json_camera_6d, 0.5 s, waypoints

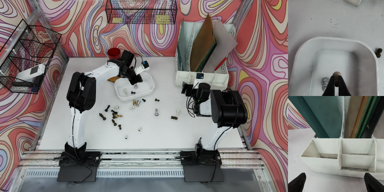R 285 -74 987, -6 -61 79, 99 3 10, 90. L -21 -97 1007, 55 25 80, 42 74 -53, 8. Camera 879, -1 -56 -83
{"right": {"position": [0.285, -0.074, 0.987], "rotation": [0.087, -0.795, -0.600, 0.995, 0.034, 0.099], "gripper": 0.090}, "left": {"position": [-0.021, -0.097, 1.007], "rotation": [0.716, -0.629, -0.303, 0.425, 0.737, -0.525], "gripper": 0.008}}

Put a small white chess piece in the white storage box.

{"right": {"position": [0.285, -0.074, 0.987], "rotation": [0.087, -0.795, -0.601, 0.995, 0.034, 0.099], "gripper": 0.090}, "left": {"position": [-0.011, -0.068, 1.063], "rotation": [0.699, -0.580, -0.418, 0.328, 0.780, -0.533], "gripper": 0.001}}
